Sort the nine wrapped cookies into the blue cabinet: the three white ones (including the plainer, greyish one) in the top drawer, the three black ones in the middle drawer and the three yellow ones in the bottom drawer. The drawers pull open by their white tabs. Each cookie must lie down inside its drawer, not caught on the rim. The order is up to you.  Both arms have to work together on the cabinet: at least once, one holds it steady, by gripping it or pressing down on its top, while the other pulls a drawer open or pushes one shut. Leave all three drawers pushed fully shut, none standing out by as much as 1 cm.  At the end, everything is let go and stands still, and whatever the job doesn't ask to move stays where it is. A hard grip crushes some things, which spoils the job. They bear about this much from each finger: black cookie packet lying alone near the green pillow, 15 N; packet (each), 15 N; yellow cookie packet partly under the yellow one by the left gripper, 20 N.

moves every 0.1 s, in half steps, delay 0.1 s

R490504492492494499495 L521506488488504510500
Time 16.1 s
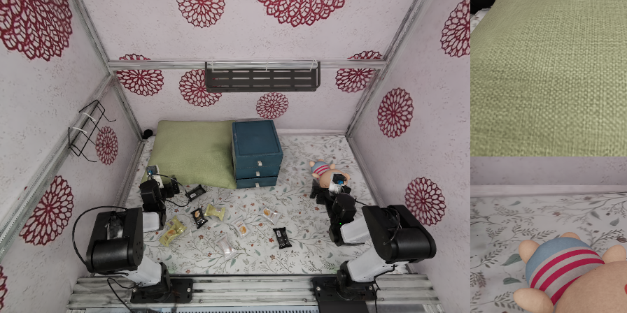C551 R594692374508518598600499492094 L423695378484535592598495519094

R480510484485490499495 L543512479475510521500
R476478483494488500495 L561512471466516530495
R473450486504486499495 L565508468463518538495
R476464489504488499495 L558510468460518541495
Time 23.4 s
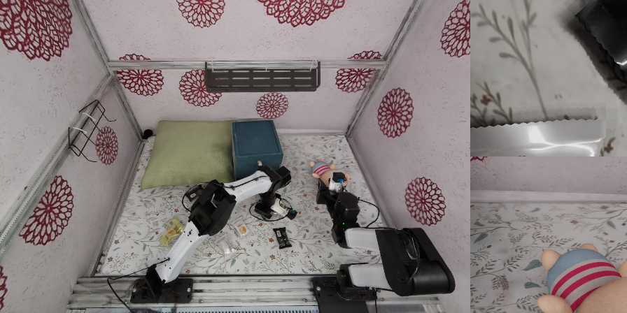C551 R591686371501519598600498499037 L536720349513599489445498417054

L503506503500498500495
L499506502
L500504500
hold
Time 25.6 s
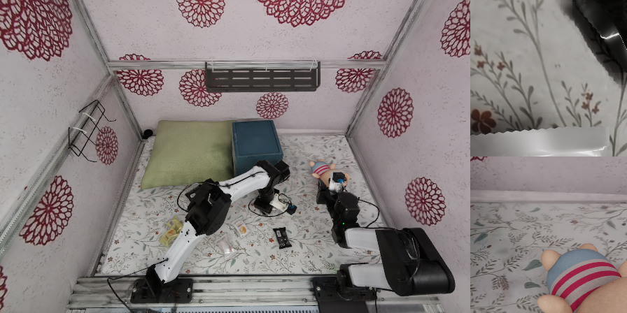C551 R590687371501520598600498499037 L533709351516598492450501413043

R455512484467508492500 L456388529512476472500
R446488489470510494500 L458398528512476472500
R448480492472510494500 L458404528510476472500
R444478490472510494500 L457402525511476470500
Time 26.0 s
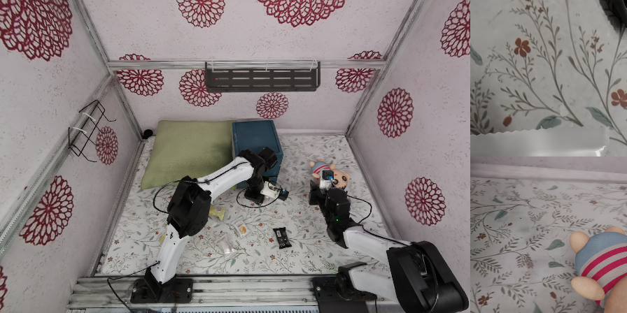C551 R577685370500534594600494502037 L524695355527596498464509407043

R470490489479510494500 L472420520509484476500
R468484489482510496500 L472418518509484476500
R462478488482510498500 L471416517509482474500
R437460492483506500500 L459406519508480471500
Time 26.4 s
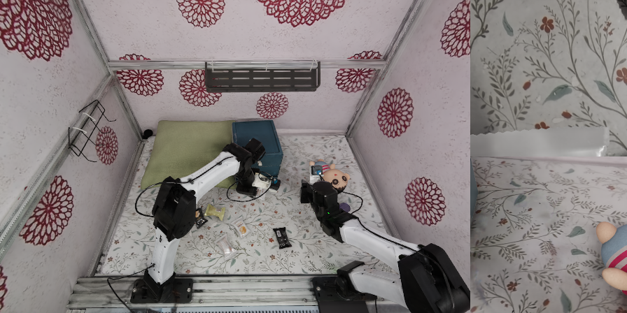C551 R568682368500542591600493503037 L518687358535594502474512404043

R431452497483504500500 L451394523509478469500
R437466492479506499500 L455388524510478467500
R441476487476506496500 L458394517509480469500
R442478485476506496500 L459398515506482470500
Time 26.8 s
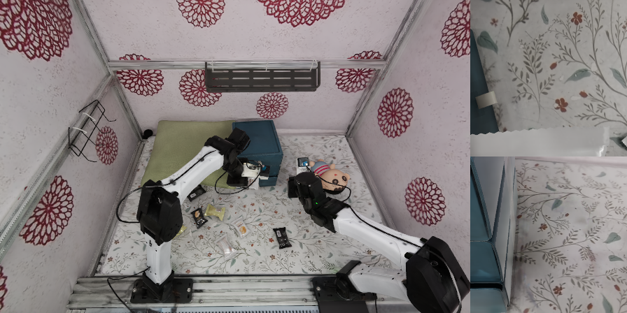C551 R556676369497548588600494506037 L511676363545589509486517402043

R440474485476506496500 L457400512504482470500
R438468488479506499500 L455398514506482470500
R438466490483506500500 L457392514509482469500
R461474490487508500500 L471402509509488474500
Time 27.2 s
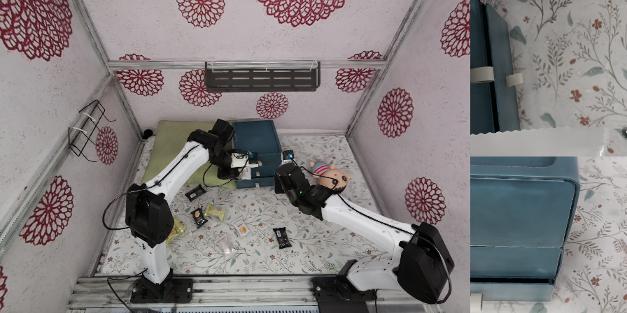C551 R543670368495556582599495509037 L504668367552584513499516401043

R465476492487506500500 L474404508511488474500
R467476492487506500500 L475410506511490476500
R459470496489506500500 L470414506510488478500
R472478494494504500500 L478422503511492481500
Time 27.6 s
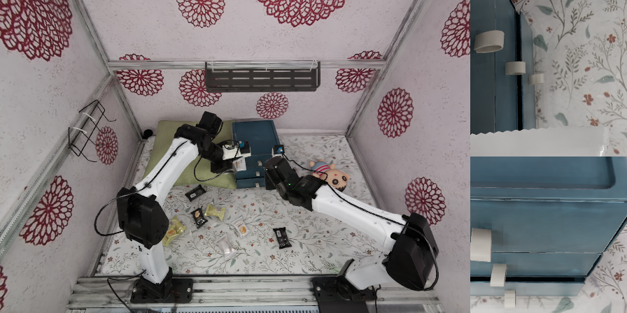C551 R534666369494561579600498509037 L499660370558579518508516402043

R482484491494504500500 L483426500512494483500
R488486493494506498500 L486430497512496485500
R478480496496504501500 L483430500512494485500
R478478496 L482432502512494485500
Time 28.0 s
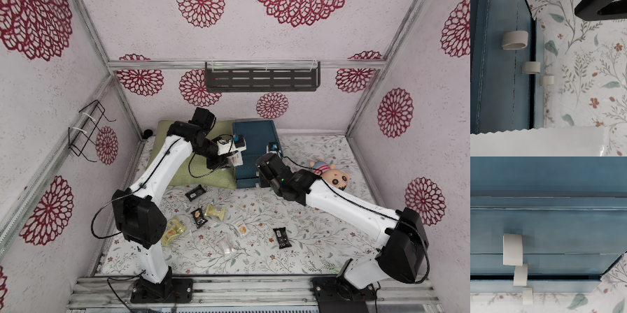C551 R531665368494563577600498509037 L497656371561577520511516402043

R485482495 L484438498511496487500
R487484495498504499500 L486438497513496488500
R484482496 L486440497513496488500
R484482498498502499500 L486440497513496488500
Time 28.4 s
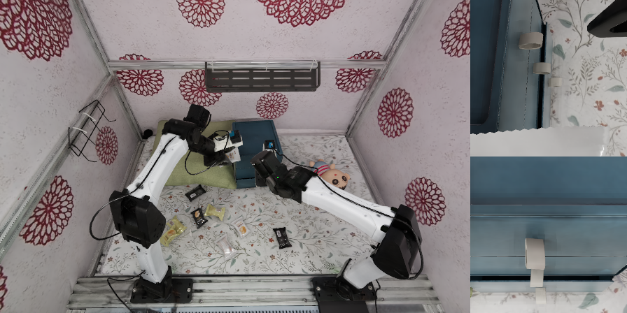C551 R528664368494564576600499509037 L495654372562575521514515402043

R488484498 L489440496513496488500
R495486496 L491442495514498490500
R498490495 L494446492514500490500
R498490495 L494446492513500492500
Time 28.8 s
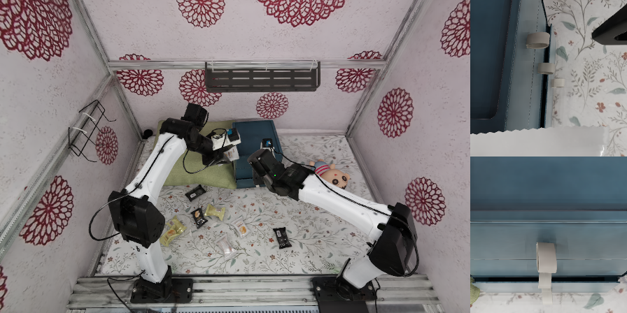C551 R527663368494565576600499509037 L495653373563574522516515402043

R497488497 L494448492513500492500
R499488497 L494450494515500493500
R499490497 L496456494513500494500
R503494499 L499470497510500495500
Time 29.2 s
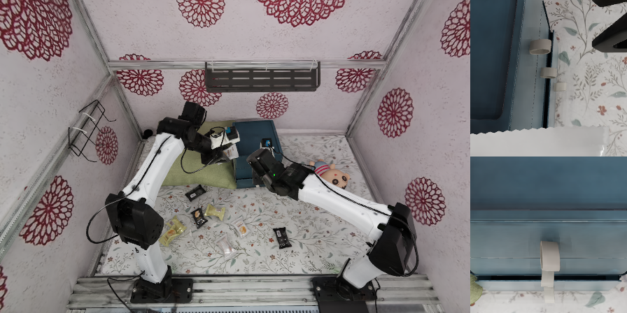C551 R526662368493565576600500509037 L494648371565572525517518403043

R504498501 L501488503
R504498501 L501504504
L500508506
L501508504
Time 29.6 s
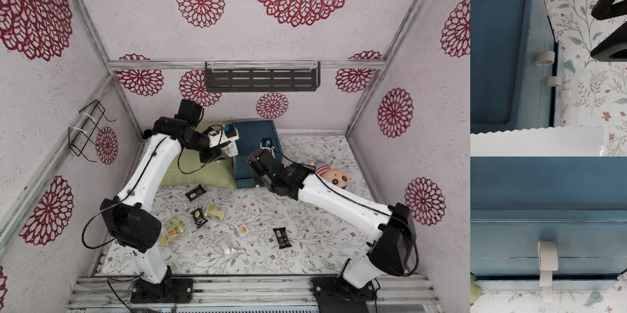C551 R527662368495565576600499508037 L494645371566570527517521404043

L501510503
L499510502
L500512500
L500510500
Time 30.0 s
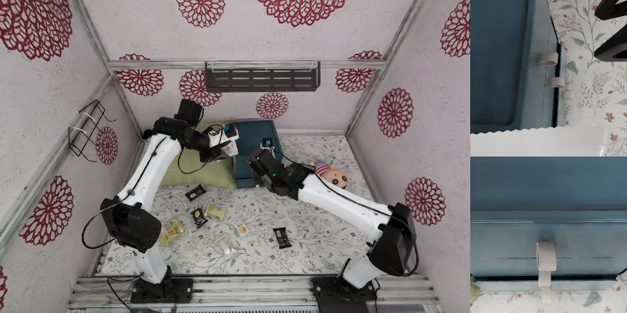C551 R527662368495565576600499508037 L494646372566570527517521404043

L500506500
hold
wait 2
R490510522501500504500
R483520543504498508500
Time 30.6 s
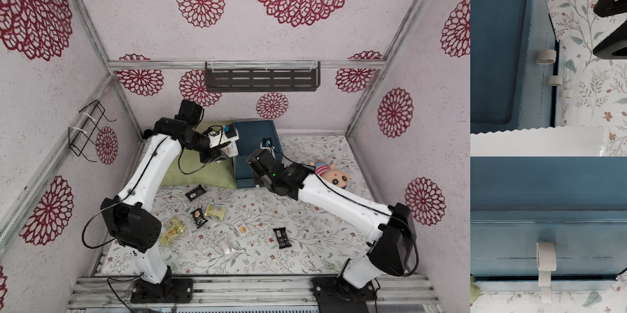C551 R527662368495565576600499508037 L494646372566570527517521404043

R482536557504498508500
R487544561502498505500
R491544554
R493548544498494499500
